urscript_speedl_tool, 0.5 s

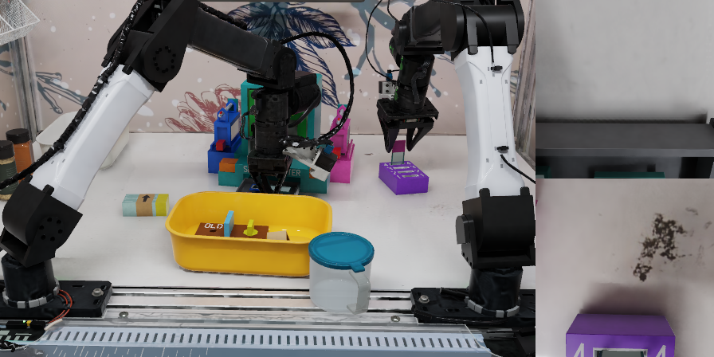R 259 393 1156, -5 96 26, 98 0 21, 42. L 7 446 1031, 0 100 0, -20 0 -98, 25. Camera 467, 0 37 93, 100 0 0

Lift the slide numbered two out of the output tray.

speedl(in_tool([0.021, 0.000, -0.078, 0.00, 0.00, 0.00]), a=5) # right
rq_move(143) # right
speedl(in_tool([0.001, -0.001, -0.027, 0.00, 0.00, 0.00]), a=5) # left
rq_move(200) # left
